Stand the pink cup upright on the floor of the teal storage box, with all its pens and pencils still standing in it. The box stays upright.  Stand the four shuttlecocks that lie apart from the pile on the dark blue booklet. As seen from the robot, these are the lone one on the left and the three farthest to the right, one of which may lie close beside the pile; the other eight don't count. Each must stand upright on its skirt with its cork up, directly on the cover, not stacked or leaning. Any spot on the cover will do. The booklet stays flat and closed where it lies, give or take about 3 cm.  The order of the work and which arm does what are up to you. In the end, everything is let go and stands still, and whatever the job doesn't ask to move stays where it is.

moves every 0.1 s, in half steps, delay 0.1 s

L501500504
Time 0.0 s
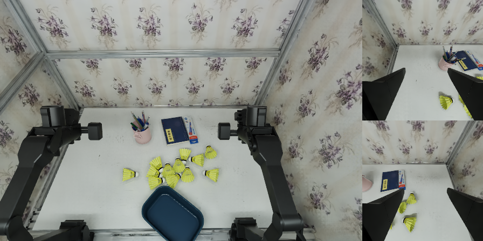C550 R557650367500565576600500501086 L406648365500562578600500500087

L508500517496504501500
L517500537492510503500
L527500554489516505500
L535508569485520506500
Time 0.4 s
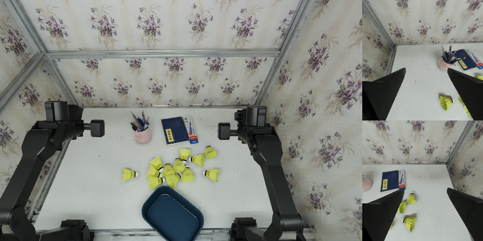C550 R557650367500565576600500501086 L409648373504567574600502492086

L542516580483522506500
L547526587481524506500
L555538590481526506500
L559552588481528508500
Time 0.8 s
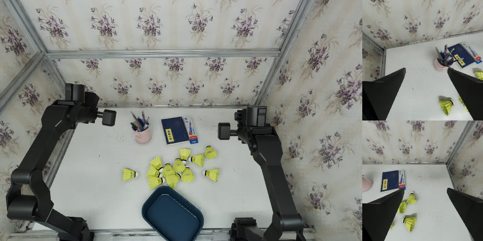C550 R557650367500565576600500501086 L418654388512576564597504477086

L562562585481528508500
L563570575481526506500
L558572564483524504500
L552570551485522504500
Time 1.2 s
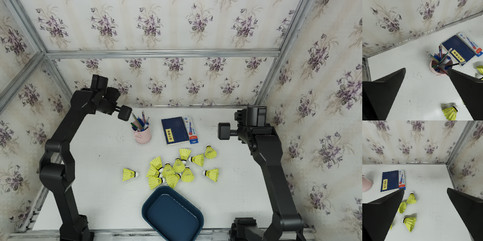C550 R557650367500565576600500501086 L432670405520585549590503457086

L545562538488518502500
L535548527490512503500
L522530515494508501500
L509510505
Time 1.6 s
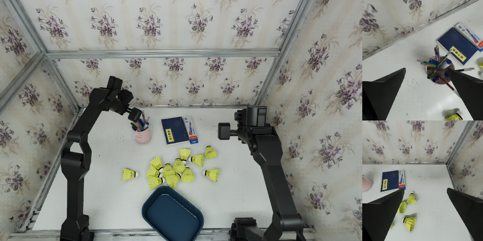C550 R557650367500565576600500501086 L438679409523588542587501450086

hold
hold
hold
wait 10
L498512500498502502460
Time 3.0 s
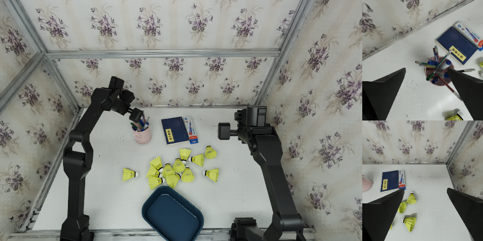C550 R557650367500565576600500501086 L438679410523588542586501450086

L498522500496504501460
L500528500494504501460
L498530502494502501465
L498518502498502502486
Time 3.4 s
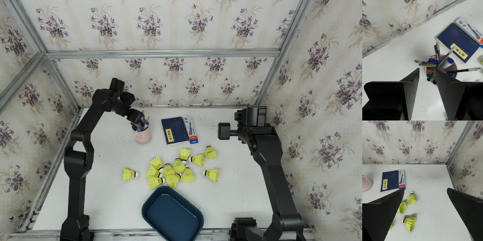C550 R557650367500565576600500501086 L437683410523589539586500448020

L500516502498502502495
L502520502498502502507
L499516504
L500518502496500499500
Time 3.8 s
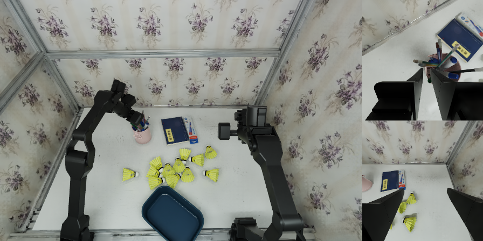C550 R557650367500565576600500501086 L437687410523590537585500447014

L500516500
L500516500496500501500
L500512500
L502508502
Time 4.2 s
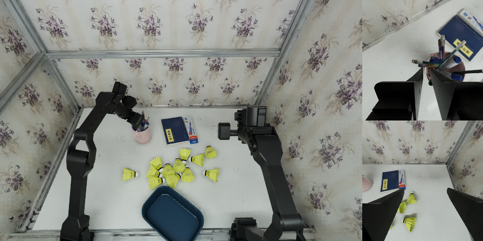C550 R557650367500565576600500501086 L438690410523591535585499447014

L500512500498500500500
L500514500
L498512500496500501500
L500510500
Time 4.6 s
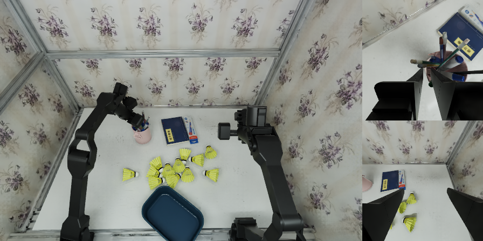C550 R557650367500565576600500501086 L438692410522592533585499447014

L500508500
L500510500
L500510500
L500510500498500500500
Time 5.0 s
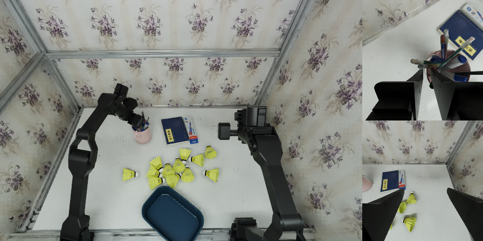C550 R557650367500565576600500501086 L438693410522592533585498447014

L500510500
L500510500
L500514500
L500514500
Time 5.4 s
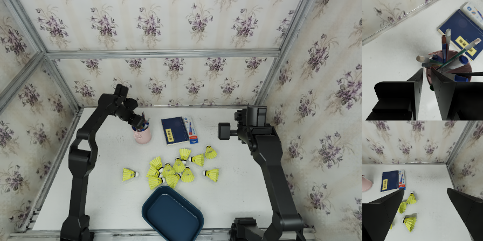C550 R557650367500565576600500501086 L438695410523592532585498447014

L498508500
L500508498
L498512498
L498510498
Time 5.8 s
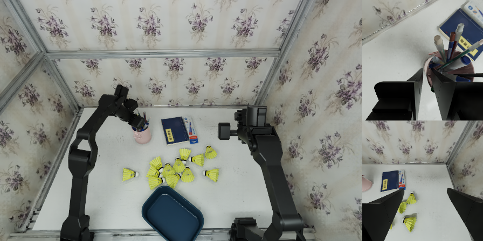C550 R557650367500565576600500501086 L438695410523592533585498447014

L498508500
L498506500
L498506500
L500504498
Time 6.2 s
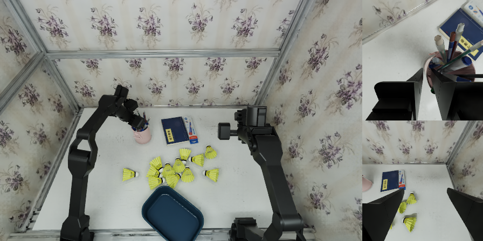C550 R557650367500565576600500501086 L438696410523592533585498447014

L500506498
L498506498
hold
hold
L502502500498500502486
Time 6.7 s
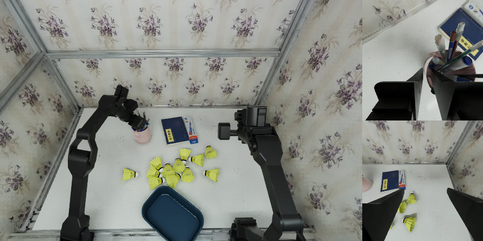C550 R557650367500565576600500501086 L438696410523592533585498447014

L502500500498500502486
hold
hold
hold
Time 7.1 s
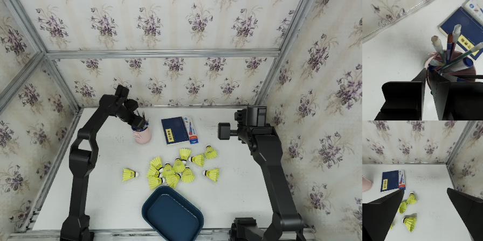C550 R557650367500565576600500501086 L438696410522592532585498447003

hold
L501490496
L501482494
L504466486
L511450481500502500498
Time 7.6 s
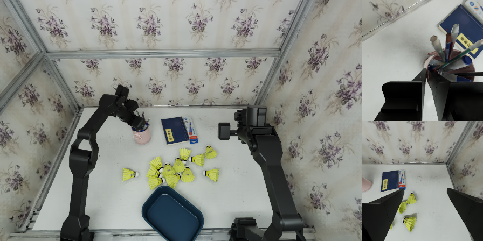C550 R557650367500565576600500501086 L438695408521593530585498447003

L518438468502506498498
L524432459502508498498
L526432453502508500498
L529434451502508500498
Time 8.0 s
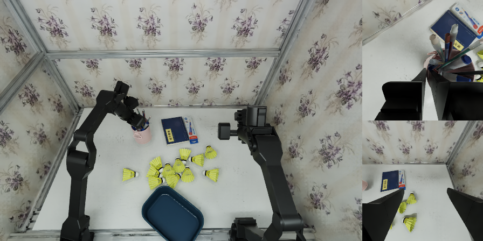C550 R557650367500565576600500501086 L442683401523593529582497443003

L524446457502508498498
L519456464502506498498
L508476483
L505488495
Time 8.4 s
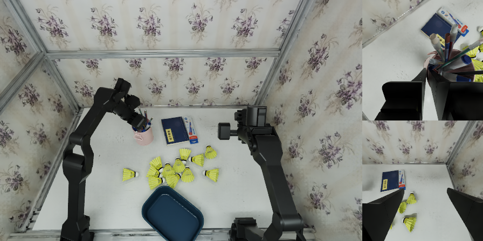C550 R557650367500565576600500501086 L446675394524593528580497440003

L500494500
L500494502
L500494502
L500494500
L498494500
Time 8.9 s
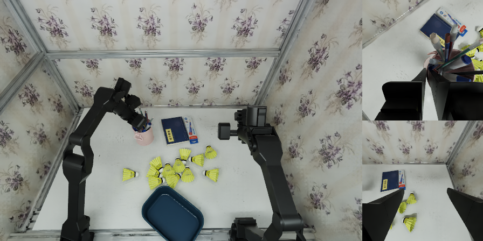C550 R557650367500565576600500501086 L446675394524593529580498440003

hold
hold
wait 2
L513498492500504500498
L546496470500512500498
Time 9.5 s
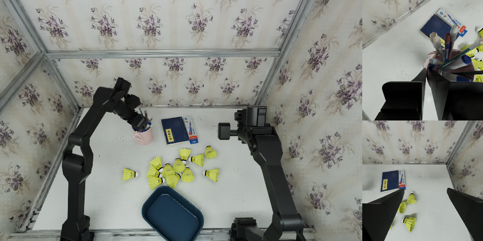C550 R557650367500565576600500501086 L446674394524593529580498440003

L589494435498524500498
L624492397498536500498
L639492361498546502498
L637494332498550502498
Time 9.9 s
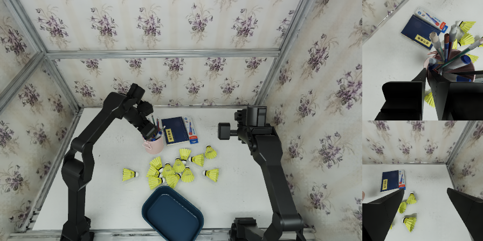C550 R557650367500565576600500501086 L469672375530593522564497423003

L624500310498554502498
L599504301498554502498
L572510304498552502498
L544512320498548502498
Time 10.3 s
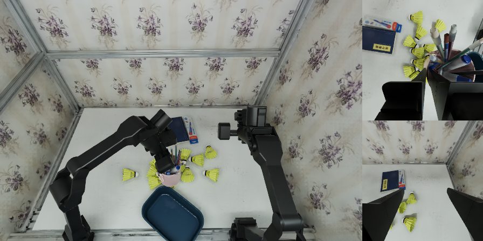C550 R557650367500565576600500501086 L490672335535593508531497405003

L522514346498540502498
L507512384500530502498
L501510432500518502498
L499506474500508500498
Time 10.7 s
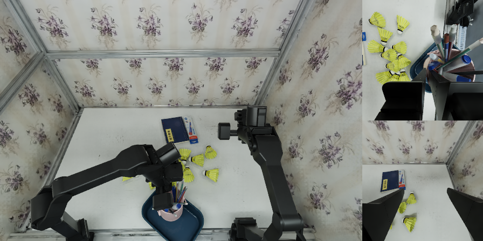C550 R557650367500565576600500501086 L492674311535594499509496400003

L499502496
hold
hold
hold
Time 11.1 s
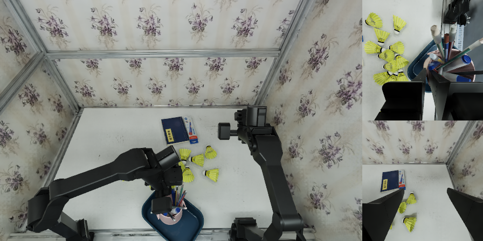C550 R557650367500565576600500501086 L492674310535594499509496400003

L498510498
L498520498498500502498
L496526499498500504498
L498526500
L498528500498500504498
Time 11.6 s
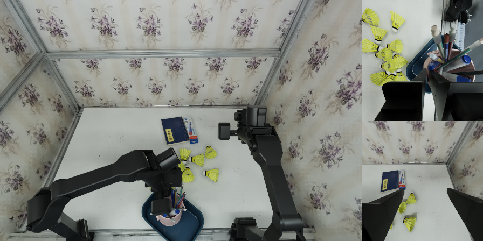C550 R557650367500565576600500501086 L492679310534594498509495400003

L498526500
L498524500499500504498
L498526500
L500526500498500502498
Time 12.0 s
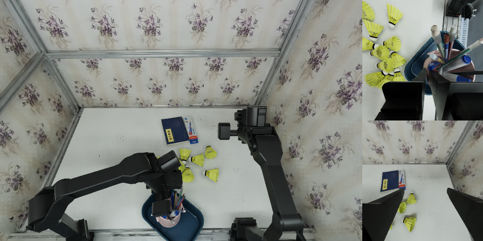C550 R557650367500565576600500501086 L491683310532595498509495401003

L500528500
L500526500498500504498
L498526500
L500526500
